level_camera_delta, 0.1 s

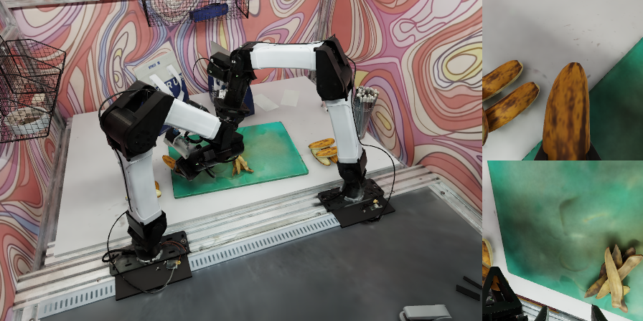R -58 570 780, -31 94 -16, 89 34 30, 33. L -194 633 663, -69 64 35, 49 5 87, 24. Camera 709, -1 67 74, 100 1 0

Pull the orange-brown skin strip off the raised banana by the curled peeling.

R481488467480502501501 L516492510501526518498
